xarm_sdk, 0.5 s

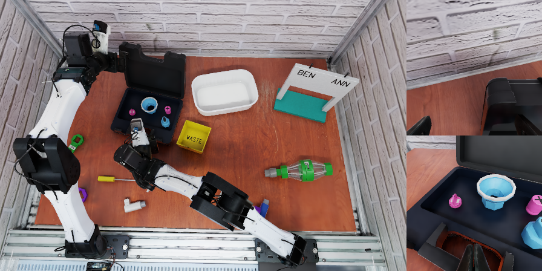R 389 193 54, 89 20 -42, 20 -98 -4, 0. L 627 285 189, 79 -18 -59, -22 -98 1, 88. Camera 67 -30 911, 34 0 -94, 2 -100 1
right.set_servo_cartesian([388.9, 192.7, 54.0, -175.1, -65.3, 7.0])
right.set_gripper_position(0)
left.set_servo_cartesian([627.4, 284.8, 189.2, 179.5, -54.0, -12.1])
left.set_gripper_position(846)

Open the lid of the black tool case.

right.set_servo_cartesian([383.5, 190.7, 43.8, -178.8, -63.9, 10.8])
left.set_servo_cartesian([628.5, 284.8, 191.7, 179.7, -54.7, -12.1])
left.set_gripper_position(850)
